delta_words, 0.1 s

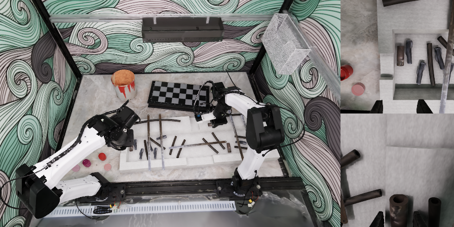R 231 851 502, -9 100 0, -16 -1 99, 30. L -191 762 356, -2 96 28, 100 0 8, 36. Camera 918, 1 83 55, 100 -1 0

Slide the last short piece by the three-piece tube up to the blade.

R right 0 tipaway 0 close 3 L right 0 tipaway 0 close 1
